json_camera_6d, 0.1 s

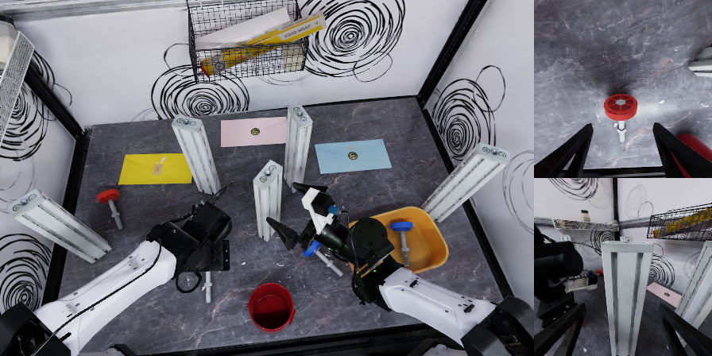R 38 55 693, -82 -50 27, 57 -72 40, 93. L -147 193 793, 0 29 96, 100 -6 2, 81. Camera 865, -1 -50 -87
{"right": {"position": [0.038, 0.055, 0.693], "rotation": [0.005, -0.483, -0.876, 0.573, -0.716, 0.398], "gripper": 0.093}, "left": {"position": [-0.147, 0.193, 0.793], "rotation": [-0.059, -0.956, 0.288, 0.998, -0.056, 0.017], "gripper": 0.081}}

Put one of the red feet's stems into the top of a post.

{"right": {"position": [0.012, 0.037, 0.706], "rotation": [0.002, -0.483, -0.876, 0.595, -0.703, 0.390], "gripper": 0.093}, "left": {"position": [-0.151, 0.203, 0.832], "rotation": [-0.063, -0.958, 0.280, 0.998, -0.062, 0.014], "gripper": 0.080}}
